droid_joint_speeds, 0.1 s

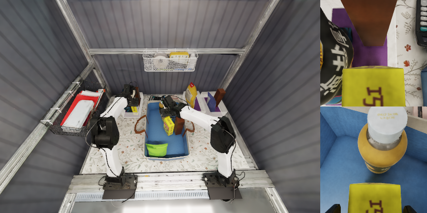R joints 39 119 99 -32 12 15, 443 15 135, 58 22 -78, 35 -94 0, 63. L joints -5 116 99 -39 -4 -1, 525 271 143, 56 1 -83, -3 -100 -3, 35. Camera -50 61 797, 63 -1 -77, -2 -100 -1

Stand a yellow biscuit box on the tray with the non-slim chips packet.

[0.00, 0.02, 0.04, -0.02, 0.00, 0.00, 0.30, 0.00, 0.01, 0.00, 0.01, 0.00, 0.00, 0.68]
